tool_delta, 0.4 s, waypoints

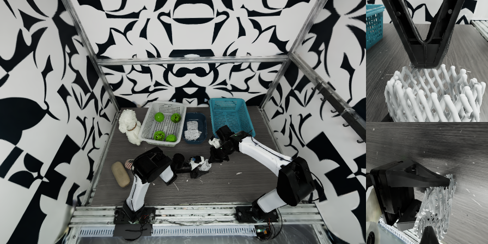R 144 787 363, -50 86 -7, 86 51 9, 0. L 126 854 359, 97 20 13, 14 0 -99, 57. Camera 907, 0 78 63, 100 0 0

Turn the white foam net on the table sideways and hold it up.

R500496501503499500500 L500500500500500500501
